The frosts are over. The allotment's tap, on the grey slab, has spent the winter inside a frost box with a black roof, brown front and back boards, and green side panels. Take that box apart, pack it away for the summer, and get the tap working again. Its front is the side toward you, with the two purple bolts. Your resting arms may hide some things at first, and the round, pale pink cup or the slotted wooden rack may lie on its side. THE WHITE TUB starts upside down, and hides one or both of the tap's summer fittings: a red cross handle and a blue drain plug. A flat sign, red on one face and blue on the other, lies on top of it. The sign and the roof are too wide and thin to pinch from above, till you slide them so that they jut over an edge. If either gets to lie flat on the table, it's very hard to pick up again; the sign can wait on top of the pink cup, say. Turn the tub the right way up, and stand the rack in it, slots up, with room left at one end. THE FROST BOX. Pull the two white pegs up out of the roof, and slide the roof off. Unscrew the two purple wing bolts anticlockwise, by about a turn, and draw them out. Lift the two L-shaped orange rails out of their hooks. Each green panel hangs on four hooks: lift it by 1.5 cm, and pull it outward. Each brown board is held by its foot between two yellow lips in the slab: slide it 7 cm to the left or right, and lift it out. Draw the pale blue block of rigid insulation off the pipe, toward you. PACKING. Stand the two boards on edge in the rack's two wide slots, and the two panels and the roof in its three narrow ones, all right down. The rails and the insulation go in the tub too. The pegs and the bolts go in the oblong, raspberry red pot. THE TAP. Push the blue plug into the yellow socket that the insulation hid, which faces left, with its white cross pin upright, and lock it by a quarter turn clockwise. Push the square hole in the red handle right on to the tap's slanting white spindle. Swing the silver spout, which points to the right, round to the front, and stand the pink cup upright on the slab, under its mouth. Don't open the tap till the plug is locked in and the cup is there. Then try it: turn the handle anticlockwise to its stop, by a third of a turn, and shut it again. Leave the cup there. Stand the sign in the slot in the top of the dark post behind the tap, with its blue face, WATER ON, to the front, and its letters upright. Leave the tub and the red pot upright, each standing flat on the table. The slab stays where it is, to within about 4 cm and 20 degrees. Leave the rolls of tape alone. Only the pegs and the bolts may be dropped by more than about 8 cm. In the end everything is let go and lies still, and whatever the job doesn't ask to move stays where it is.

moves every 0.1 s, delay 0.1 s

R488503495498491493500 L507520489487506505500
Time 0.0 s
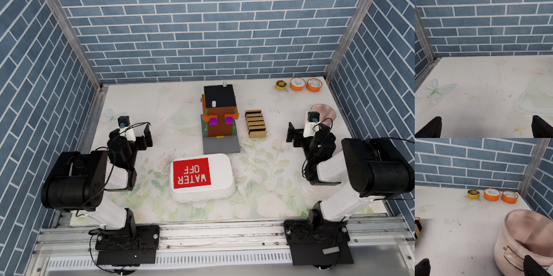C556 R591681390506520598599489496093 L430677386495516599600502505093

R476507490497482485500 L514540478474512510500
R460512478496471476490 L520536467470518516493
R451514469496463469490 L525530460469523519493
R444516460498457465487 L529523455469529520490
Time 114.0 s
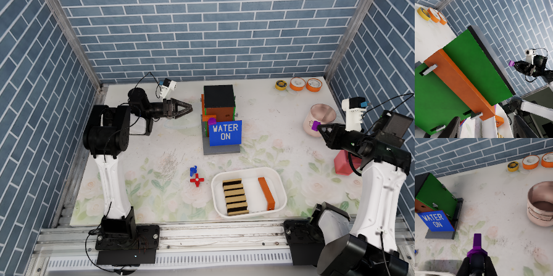C556 R594651358476557579594533504013 L484668400600499507502410456057

R583527472461542485490 L516514507457499498500
R584526477463541486490 L517510504465499499500
R572532486468534489490 L515508502475499499500
R562534495473528491490 L512508502482499499500
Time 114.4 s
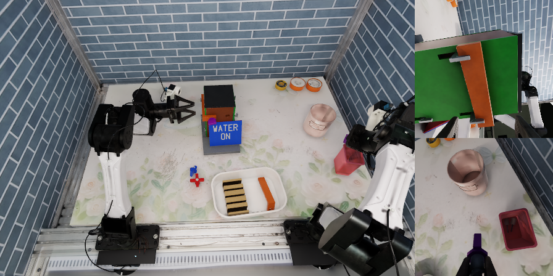C556 R618660353512584553589514458013 L488670400600500507500400491059

R541535500481518494490 L508507503488499500500
R526528506489511494490 L506507503493499500500
R514519507495506495490 L505508503496499500500
R506518506497503498490 L505507503496499500500
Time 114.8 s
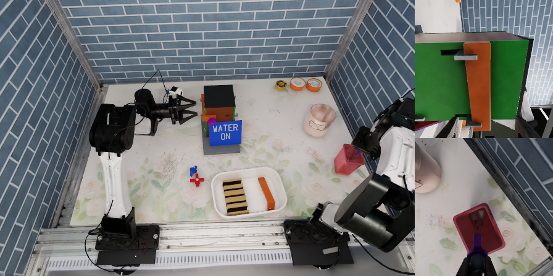C556 R627670353522591536582502443013 L489670400600500507500400499059

R504512505498501499490 L505507503497499500500
R504507504 L505507503
R503504504 L504507502
R502503503 L503507502
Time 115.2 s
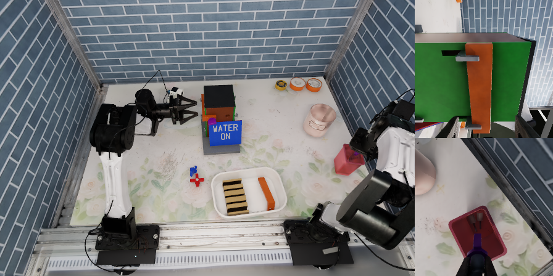C556 R628672353523591535581502442013 L490671400600500508500400500059

R501504502 L501504502
R501504502 L500501502
R501504502
R500502502
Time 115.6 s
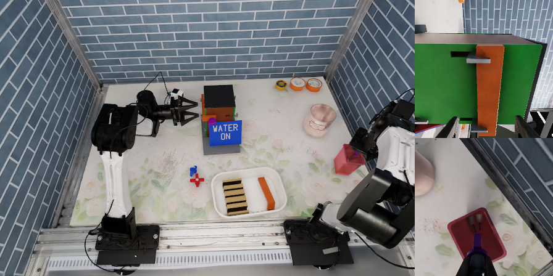C556 R628673354523591535581501442013 L490672401600500508500400502059

hold
hold
hold
hold
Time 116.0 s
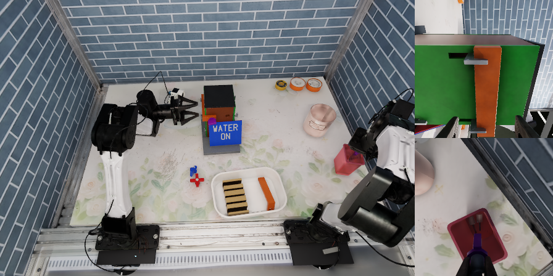C556 R628674354523591534582501442013 L490672401600500508500400501059

hold
R500499500500500500522
R500499500500500500522
R500499500500500500517
hold
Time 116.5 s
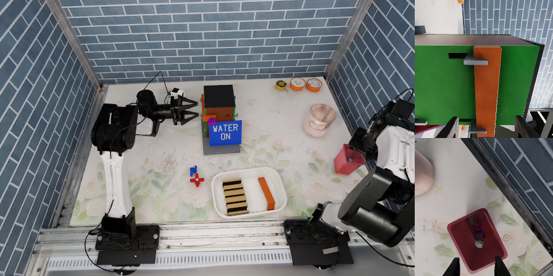C556 R628674354523591534582501442034 L490672401600500508500400501059

R501494496499506498500
R501488493498512496500
R483487493500516492500
R465486495504519488500
